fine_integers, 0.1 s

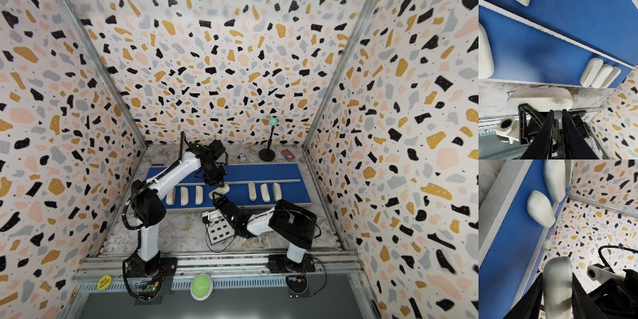R 276 39 121, 82 53 -23, 4 35 94, 35. L 306 12 181, -3 -34 -94, 34 -89 31, 11. Camera -139 -40 873, 66 -4 -75, -3 -100 3
27613,3900,12095,7103,18823,12823,3538,30619,1182,18116,27654,4699,-1257,1133

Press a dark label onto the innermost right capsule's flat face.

27613,3900,12096,7110,18823,12827,1932,30812,956,18028,27557,4765,-1132,588
